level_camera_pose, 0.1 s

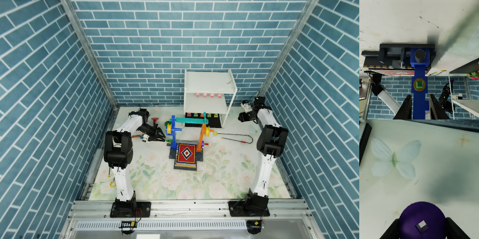R 468 832 694, -11 86 49, 98 0 22, 57. L -96 787 488, 72 69 -9, 8 4 100, 24. Camera 892, 0 78 63, 100 0 0
R617708423489586549598500522057 L476697372572569491508504600024

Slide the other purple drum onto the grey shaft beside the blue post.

R617708423489587549598500522016 L476697372572569492508504600025
